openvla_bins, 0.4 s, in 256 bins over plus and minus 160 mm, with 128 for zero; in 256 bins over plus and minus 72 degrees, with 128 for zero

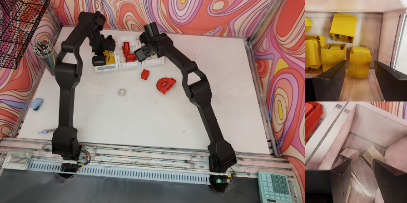R -16 -284 1008, -21 -22 95, 85 -52 7, 31. L -265 -217 977, -2 49 87, 16 86 -48, 40. Camera 811, 2 -47 -88

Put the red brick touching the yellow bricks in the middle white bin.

133 123 114 129 128 129 95 131 122 116 132 128 127 117
